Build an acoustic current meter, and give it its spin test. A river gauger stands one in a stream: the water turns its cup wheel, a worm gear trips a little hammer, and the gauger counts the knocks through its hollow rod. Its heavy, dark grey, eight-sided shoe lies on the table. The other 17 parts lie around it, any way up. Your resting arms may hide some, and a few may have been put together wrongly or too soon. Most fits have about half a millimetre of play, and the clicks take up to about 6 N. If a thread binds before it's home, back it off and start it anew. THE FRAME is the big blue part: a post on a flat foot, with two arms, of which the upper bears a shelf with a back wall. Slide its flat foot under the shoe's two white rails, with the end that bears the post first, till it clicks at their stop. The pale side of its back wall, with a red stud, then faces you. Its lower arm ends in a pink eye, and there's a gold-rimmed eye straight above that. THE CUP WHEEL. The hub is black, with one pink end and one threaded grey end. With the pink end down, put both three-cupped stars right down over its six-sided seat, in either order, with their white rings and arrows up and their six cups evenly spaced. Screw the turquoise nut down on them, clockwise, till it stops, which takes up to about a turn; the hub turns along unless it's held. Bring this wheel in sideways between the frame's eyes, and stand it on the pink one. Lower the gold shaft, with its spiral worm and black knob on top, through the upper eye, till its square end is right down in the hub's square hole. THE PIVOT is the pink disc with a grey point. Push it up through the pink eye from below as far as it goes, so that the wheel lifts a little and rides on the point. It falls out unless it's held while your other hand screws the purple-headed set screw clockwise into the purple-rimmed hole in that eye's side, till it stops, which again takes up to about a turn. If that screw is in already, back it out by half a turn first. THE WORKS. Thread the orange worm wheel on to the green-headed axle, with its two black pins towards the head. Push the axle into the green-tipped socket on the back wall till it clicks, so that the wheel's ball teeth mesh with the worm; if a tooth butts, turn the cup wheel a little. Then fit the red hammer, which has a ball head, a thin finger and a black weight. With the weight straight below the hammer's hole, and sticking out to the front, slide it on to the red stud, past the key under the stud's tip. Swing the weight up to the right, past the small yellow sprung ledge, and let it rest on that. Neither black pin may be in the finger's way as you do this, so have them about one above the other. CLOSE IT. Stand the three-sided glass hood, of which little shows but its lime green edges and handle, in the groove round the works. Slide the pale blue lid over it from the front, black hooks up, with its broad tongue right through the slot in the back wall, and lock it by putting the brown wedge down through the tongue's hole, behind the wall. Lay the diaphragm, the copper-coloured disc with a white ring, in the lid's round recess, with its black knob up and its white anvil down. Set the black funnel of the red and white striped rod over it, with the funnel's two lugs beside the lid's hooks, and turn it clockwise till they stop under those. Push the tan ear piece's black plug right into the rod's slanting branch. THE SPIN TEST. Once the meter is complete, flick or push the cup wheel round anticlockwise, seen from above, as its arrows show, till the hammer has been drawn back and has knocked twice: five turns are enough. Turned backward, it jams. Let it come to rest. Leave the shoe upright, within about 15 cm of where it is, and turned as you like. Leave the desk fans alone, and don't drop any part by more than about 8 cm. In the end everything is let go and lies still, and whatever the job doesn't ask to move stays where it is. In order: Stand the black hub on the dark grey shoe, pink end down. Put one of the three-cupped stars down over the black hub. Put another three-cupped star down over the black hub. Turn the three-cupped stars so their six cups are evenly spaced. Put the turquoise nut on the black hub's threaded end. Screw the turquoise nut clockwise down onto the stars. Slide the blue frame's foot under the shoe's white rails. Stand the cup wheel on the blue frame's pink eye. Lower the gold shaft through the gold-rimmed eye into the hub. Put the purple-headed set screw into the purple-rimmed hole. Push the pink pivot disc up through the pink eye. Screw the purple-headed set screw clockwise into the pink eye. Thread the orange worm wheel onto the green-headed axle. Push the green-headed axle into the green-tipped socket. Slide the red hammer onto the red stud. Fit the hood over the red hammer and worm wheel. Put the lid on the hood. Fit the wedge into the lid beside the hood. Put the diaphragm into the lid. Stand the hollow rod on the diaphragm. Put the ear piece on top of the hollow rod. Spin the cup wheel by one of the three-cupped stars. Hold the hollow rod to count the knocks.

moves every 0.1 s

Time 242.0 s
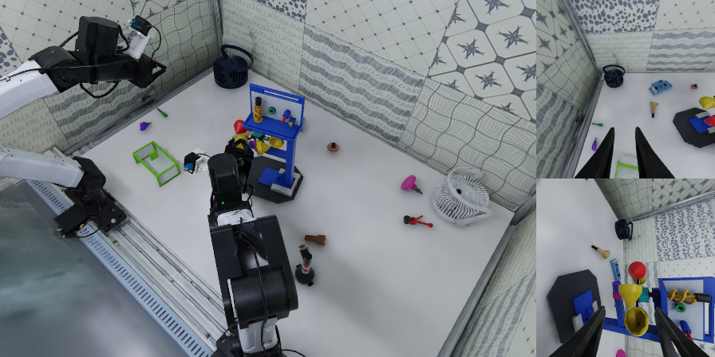C552 R486670405507522597524405520059 L436642454550547573581506441025

L505517522503502498500
L501524527502500498500
L502517520
L502516517502502498500
L499518519503502497500
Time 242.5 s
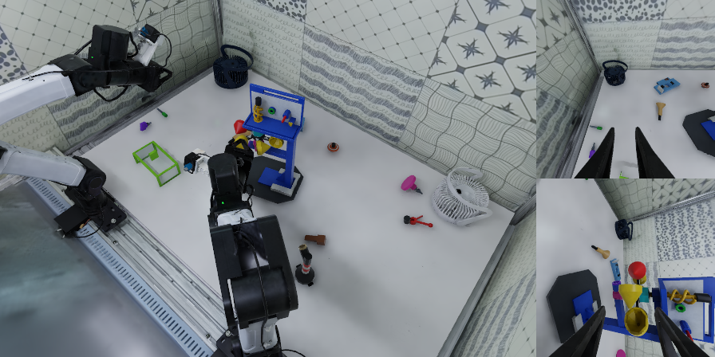C552 R486670405507522597524405520059 L435652462548548573582505443025

L493526524503500498500
L497520517
L497518515503502498500
L493517516504502497500
L487526519503500498500
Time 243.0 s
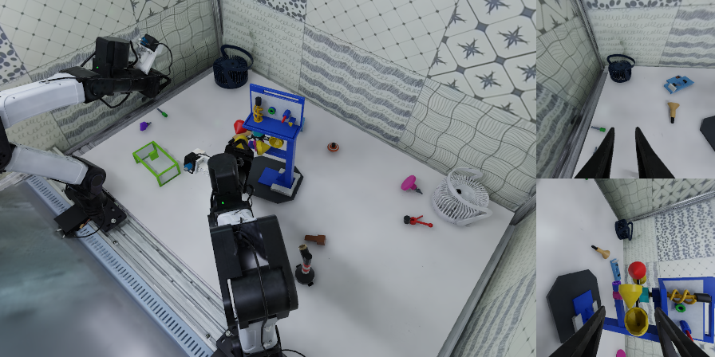C552 R486670405507522597524405520059 L430664470546549574584503446025

L491520513
L492518510503502498500
L489518511505502498500
L482527513504501498500
L488521508503502499500
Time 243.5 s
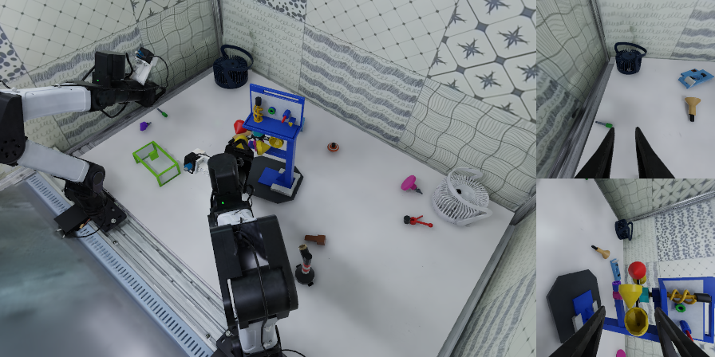C552 R486670405507522597524405520059 L423677474544551574586502448025

L488517505504502498500
L486515504505502497500
L479525503504501498500
L485519502503501499500
L487516498505502498500
